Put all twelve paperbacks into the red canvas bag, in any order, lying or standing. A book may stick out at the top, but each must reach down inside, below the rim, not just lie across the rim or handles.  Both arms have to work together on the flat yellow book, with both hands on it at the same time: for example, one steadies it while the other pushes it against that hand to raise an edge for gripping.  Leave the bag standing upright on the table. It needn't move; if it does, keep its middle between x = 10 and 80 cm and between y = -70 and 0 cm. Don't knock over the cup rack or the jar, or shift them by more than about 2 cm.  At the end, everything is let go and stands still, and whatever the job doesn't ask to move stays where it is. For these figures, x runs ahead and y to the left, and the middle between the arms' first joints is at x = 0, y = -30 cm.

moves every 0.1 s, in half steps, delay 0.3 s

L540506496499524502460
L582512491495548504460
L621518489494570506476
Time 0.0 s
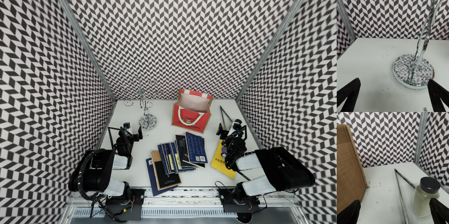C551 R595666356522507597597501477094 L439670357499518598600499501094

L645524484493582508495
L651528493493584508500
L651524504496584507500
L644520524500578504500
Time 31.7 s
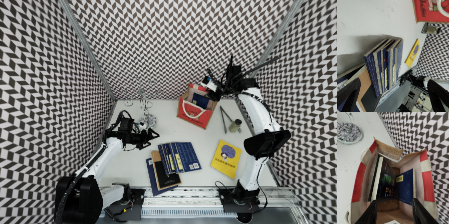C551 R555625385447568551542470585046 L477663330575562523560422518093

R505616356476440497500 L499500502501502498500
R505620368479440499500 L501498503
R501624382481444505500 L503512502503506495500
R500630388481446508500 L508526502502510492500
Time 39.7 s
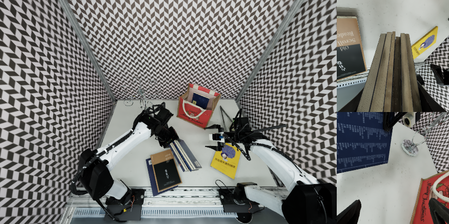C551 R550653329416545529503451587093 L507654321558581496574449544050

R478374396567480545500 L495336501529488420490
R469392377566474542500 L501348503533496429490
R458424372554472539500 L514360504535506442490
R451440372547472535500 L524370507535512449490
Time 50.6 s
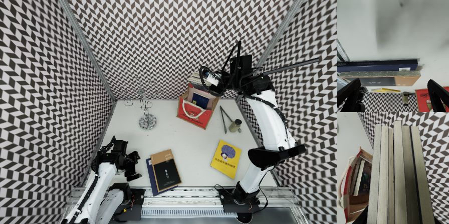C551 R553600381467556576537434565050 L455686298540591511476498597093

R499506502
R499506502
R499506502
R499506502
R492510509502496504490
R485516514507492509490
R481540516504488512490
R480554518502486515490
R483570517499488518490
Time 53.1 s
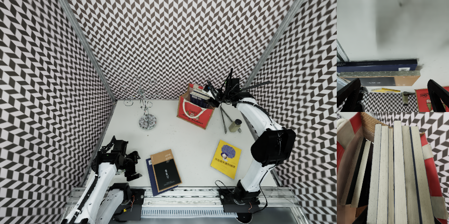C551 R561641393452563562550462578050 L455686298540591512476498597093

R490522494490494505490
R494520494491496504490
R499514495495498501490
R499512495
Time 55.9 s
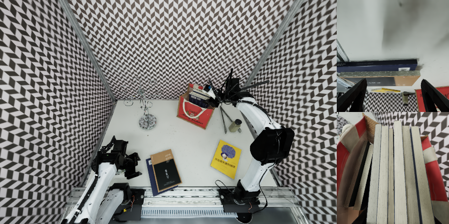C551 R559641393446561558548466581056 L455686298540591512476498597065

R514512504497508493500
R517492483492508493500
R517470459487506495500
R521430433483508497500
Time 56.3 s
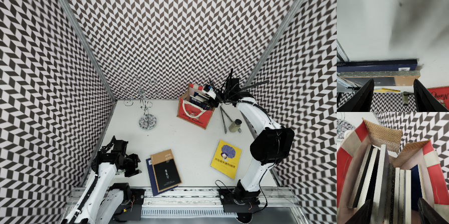C551 R558641392444560557548467582062 L455686298540591512476498597054

R522388417484508500500
R499390390470514503500
R479420364451520508500
R451490356431526510500
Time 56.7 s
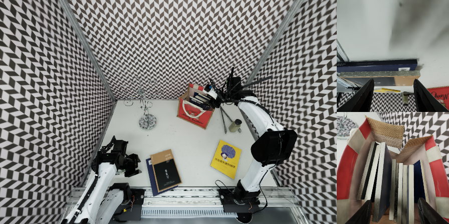C551 R559637388446564555548470582062 L455686298540591512476498597054

R428542359418528512500
R418580372415530510500
R421596383416534508500
R425604392420536505500
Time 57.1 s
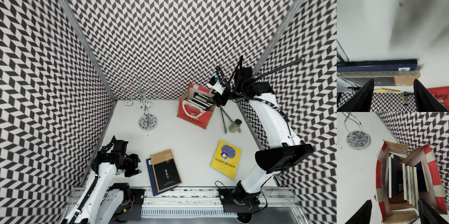C551 R554620371447569549555484582062 L455686298540591512476498597054

R425600399425538504500
R423598407432538504500
R421596413438538502500
R420598424443538501500 L501498503
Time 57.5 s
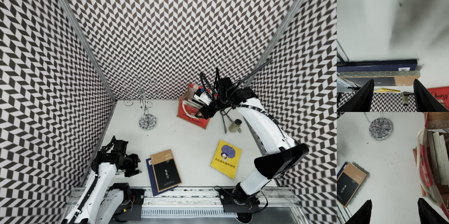C551 R539634353448582525564518575062 L455686298540591512476498597054

R417600432448538501500 L500498507503500499500
R415606440452536499500 L503514511
R413616443453532500500 L505528515507498500500
R410628451459528499500 L507542511
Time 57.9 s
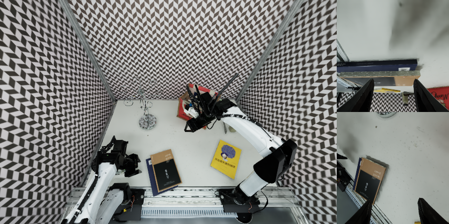C551 R525651338450587504573539556062 L455686298540591512476498597054

R413640455462524498500 L508542510503498499500
R423636465473518498500 L505534510500498500500
R430628472482512499500 L505528508
R450608479488506500500 L501516505
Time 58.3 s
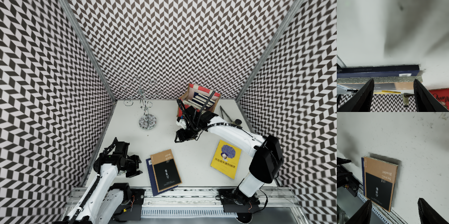C551 R512668328452587493580547537062 L456690298540591512477497597054

R463592485493502500500 L501508505
R481568489 L500502507
R493552489495500497500 L499500506
R498540487493500496500
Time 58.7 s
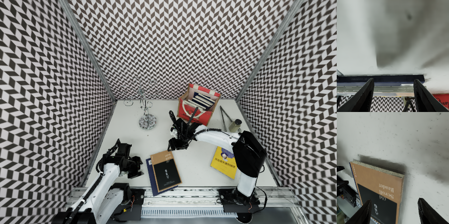C551 R503687323453587487582549529062 L457695298540591511477499597054

R501538487491500495500
R505540484492500493500
R509542482491498492500
R509538482491498492500
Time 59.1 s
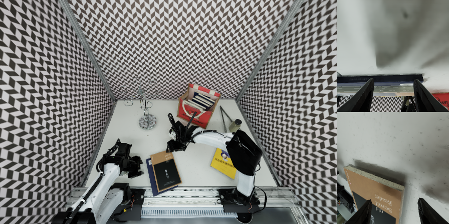C551 R501691323451587488582550529062 L457695298540591512477498597054

R509534482491498492500
R509530482491498492500
R509528482491498492500
R509528482491498492500
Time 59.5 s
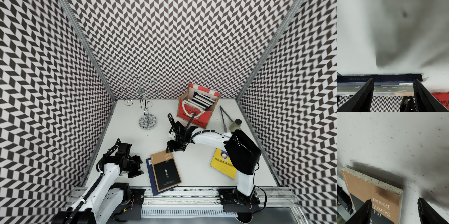C551 R500693323451587488582550529062 L457695298540591512476498597054

R509528482491498492500
R508524484492498493500
R508516486494500494500
R506510490495500497500
R506510490495500497500
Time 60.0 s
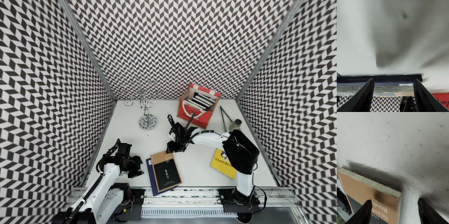C551 R501695322452587487582549528062 L457695299540591512476498597054

R506510490
R508510491
R507510492
R507510492
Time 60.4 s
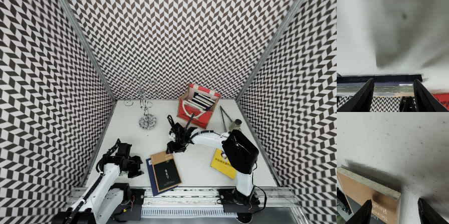C551 R500695322452587486582549528062 L456695299540591512476498597054

R506510494
R506510494
R506510494
R506508494
R506508494
R506508494
R505508496
R505508496
R505508496
R505508496
R500500488498506496500 L511508509
R492490481498512496500 L522514518503496499500
R485490475498510496500 L525518517
R480490474500506496500 L521520512501496498500
R478490482 L511522502
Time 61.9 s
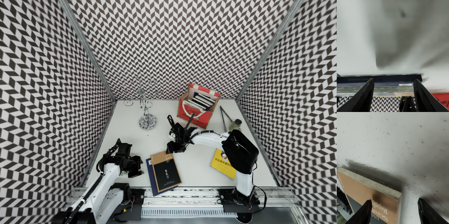C551 R500695321452587486582550527062 L457695299540591512477497597054

R478490489505504499500 L506522494497498501500
R478490498504504500500 L502520492
R477490503504504500500 L501518491
R474492508506504501500 L499516490
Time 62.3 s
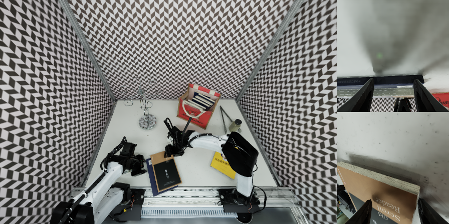C551 R497695315454587484584549525062 L461697301541590513477496597054

R467492508506502501500 L500516488
R464494506505502503500 L500516488
R464496506507502504500 L500516488
R465498507505502503500 L500516488
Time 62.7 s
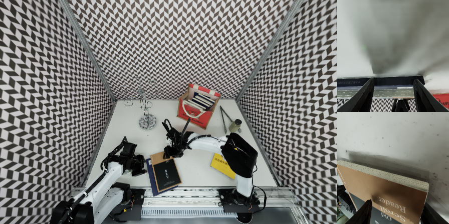C551 R496695314455588484585548524062 L461697301540591513477496597054

R465498507505500503500 L500516488
R464500506505500503500 L500516488
R500500500500500500500 L500500500500500500500
R500500500
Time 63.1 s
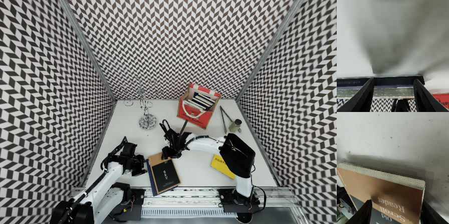C551 R493695313455588484585547523062 L461697301540591513477496597054

hold
hold
R510496511503500502500
R517492522507500504500
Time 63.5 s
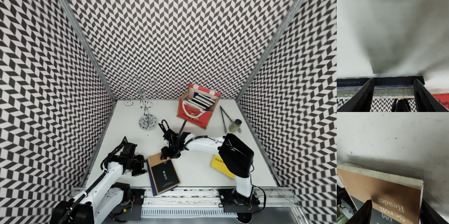C551 R492695313455588484585548523062 L461697301540591513476496597054

R516492519507500504500
R512492519508500502500
R510492515507500500500
R509492517507500500500
R509492517505500499500
R510492518505500499500
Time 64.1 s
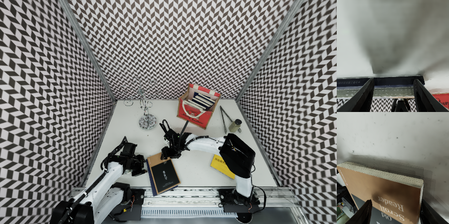C551 R492695312453587484583550524062 L461697301540591513476496597054

R510492515505502499500
R508492514505502499500
R504492512505502499500
R503492511
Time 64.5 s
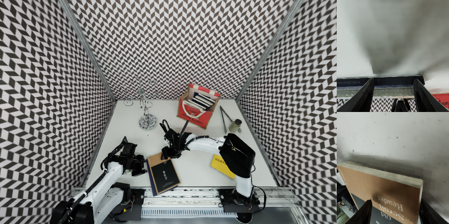C551 R492695313453587483583550525062 L461697301540591513476496597054

R499492509
R498492508
R494492506
R492492505
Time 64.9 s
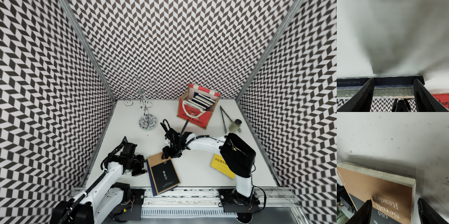C551 R494695313454587484584549525062 L461697301540591513476496597054

R493492503
R493492503
R495492501
R493492500
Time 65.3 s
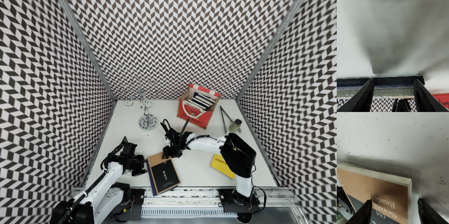C551 R494695314455588485584547525062 L461697301540591513476496597054

R493494500
R493494500
R493494500
R493486500
R495480501
R495480501
R492482502
R492484502
R492488502
R492488502
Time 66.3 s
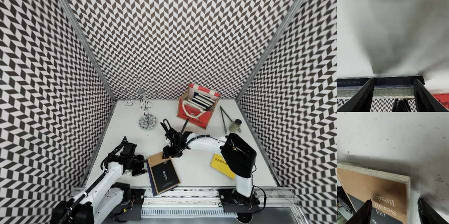C551 R495695314456588485585547525062 L461697301540591513476496597054

R492488502
R492488502
R495492501
R496496500
hold
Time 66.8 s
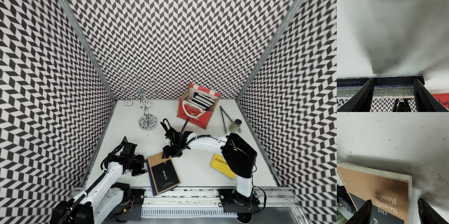C551 R495694314455588485585547525062 L461697301540591513476496597054

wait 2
R498506503 L499502497
R499512506 L500504496497500501500
R493512503 L500510496
R488512500 L501516494
R481514496 L501514494
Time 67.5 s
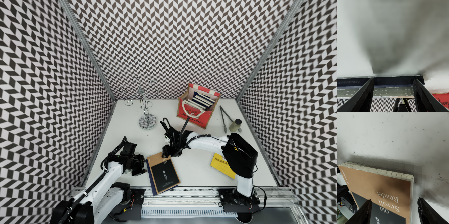C551 R494693314455588486584548525062 L461697301540591513476496597054

R475516495 L501514494
R476524493 L501514494
R479532488495500497500 L501514494
R500500500500500500500 L500500500500500500500
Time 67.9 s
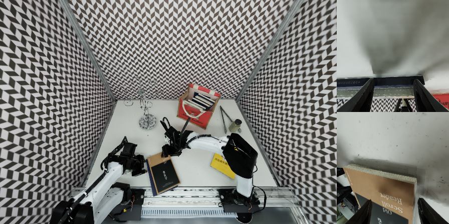C551 R493692316453587487583549526062 L461697301540591513476496597054

R500500500 L500500500
hold
hold
R508504495497498498500 L498498499497502505500
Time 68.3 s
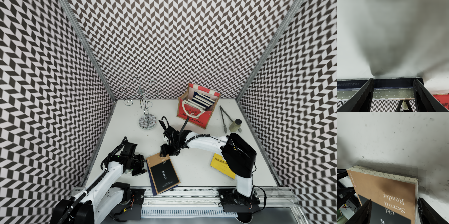C551 R491691316452587488583549525062 L460698301539591513476496597054

R516508493496498495500 L497498493493504512500
R516512493496498495500 L499498497494504510500
R515518495 L502494504497502505500
R513520494 L501494505
R514524492 L501496505
R512524491 L501496505
R513524489495496497500 L503498507
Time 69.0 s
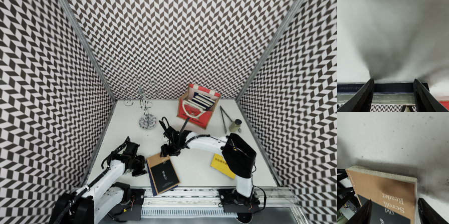C551 R491691316453587487584549525062 L461699300536593509479499598054

R512522491 L503498507
R512522491 L503498507
R511522490 L501498505
R511522490 L501498505
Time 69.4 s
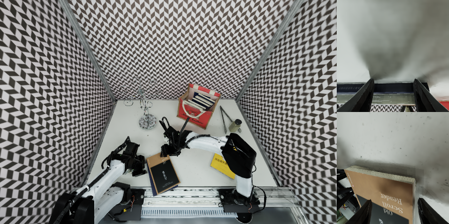C551 R492692316453587487584549525062 L461699300536593509479499598054

R510520492 L502498504
R506516494 L502498504
R504512498 L502498504
R501510498 L501498503
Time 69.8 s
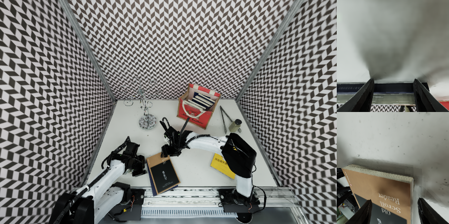C551 R492693315453587486583549526062 L461699300536593509479499598054

R501510498 L501498503
R501510498 L502498504
R503508499
R503506499
L502498504
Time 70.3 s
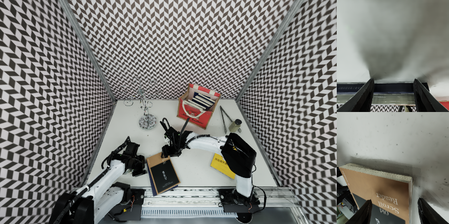C551 R493693315453587485583549526062 L461699300535593509478499598054

L501498503
L501498503
L501498503
R499500502500502500500 L501500503
R499500506500504500500 L502500504
R491500504 L502500504
R484502500 L501500505
R478502498 L501502505
R474498501 L501502503
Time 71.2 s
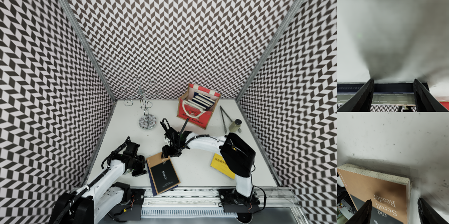C551 R493695315454587485584548526062 L461699300535593509478499598054

R469500500 L501502503
R470502496 L499504502
R471502494 L498504499
R474504493 L499504497
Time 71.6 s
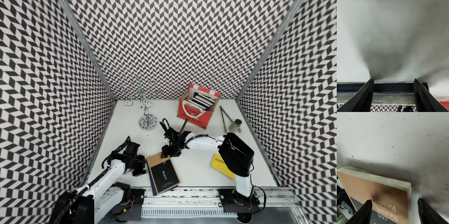C551 R492695315454587485584549524062 L461699300536593509478499598054

R469504493 L499504497
R466504491 L498506496
R466502491 L498504496
R465500488 L499504497
